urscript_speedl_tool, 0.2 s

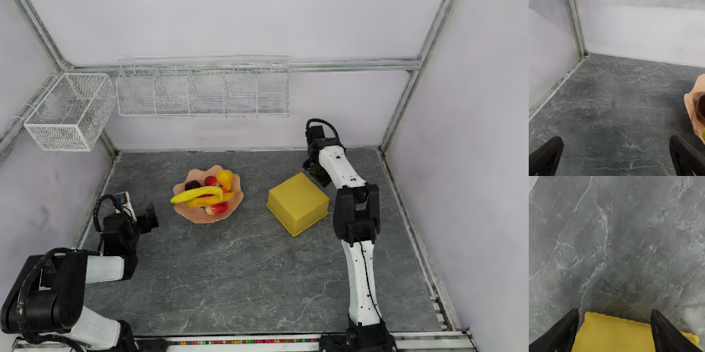R 197 818 666, 15 93 33, 65 15 -74, 67. L -421 781 499, -23 31 92, 97 0 24, 97. Camera 892, 0 77 63, 100 1 0

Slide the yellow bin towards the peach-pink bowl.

speedl(in_tool([-0.035, 0.000, -0.019, 0.04, 0.02, 0.00]), a=5) # right
rq_move(81) # right
speedl(in_tool([0.000, 0.000, 0.000, 0.00, 0.00, 0.00]), a=5) # left
rq_move(0) # left
